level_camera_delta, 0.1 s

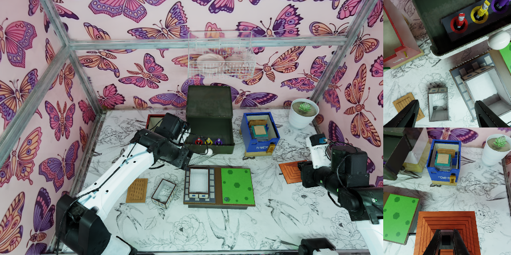R 348 632 361, -11 67 74, 99 0 15, 16. L -58 694 435, 21 90 39, 88 0 -48, 70. Camera 906, -1 77 64, 100 1 0

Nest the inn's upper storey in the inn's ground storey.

R500500500500500500494 L462526460508496496515
